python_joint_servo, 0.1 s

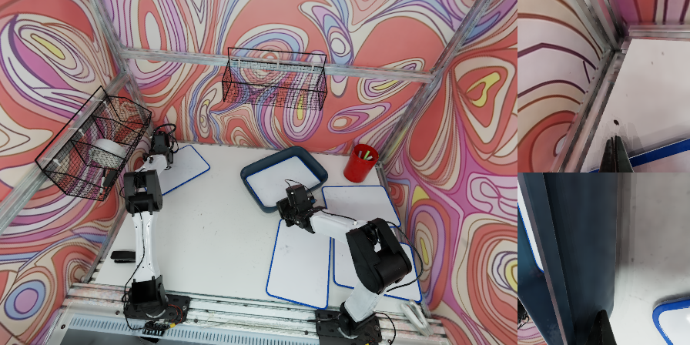R joints 31 101 54 -2 -3 87, 374 -79 51, 54 37 -76, -63 -42 -65, 0. L joints 13 152 122 -13 -24 9, 629 520 17, 56 55 -63, 39 -84 -38, 0. Camera -116 -9 881, 63 3 -78, 8 -100 3
right.servo_j([0.537, 1.770, 0.936, -0.038, -0.049, 1.517])
right.gripper.move(0.000)
left.servo_j([0.225, 2.649, 2.125, -0.223, -0.411, 0.151])
left.gripper.move(0.000)

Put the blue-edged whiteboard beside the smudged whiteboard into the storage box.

right.servo_j([0.590, 1.846, 1.042, -0.066, 0.034, 1.617])
left.servo_j([0.208, 2.598, 2.018, -0.207, -0.404, 0.145])
